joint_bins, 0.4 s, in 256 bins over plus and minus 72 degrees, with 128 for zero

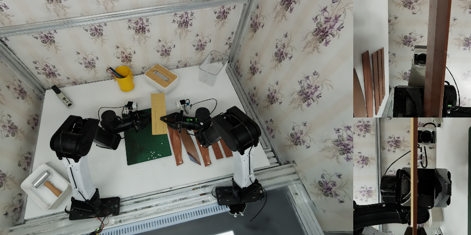R joints 25 117 38 78 -50 91, 331 -4 140, 26 97 -1, -1 0 -100, 2. L joints -16 121 41 77 59 -91, 361 52 121, 27 -96 -2, 5 -1 100, 28. Camera -96 -36 877, 50 -3 -86, -9 -100 -1

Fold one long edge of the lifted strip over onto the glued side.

128 128 128 127 128 128 0 128 128 128 128 128 129 80
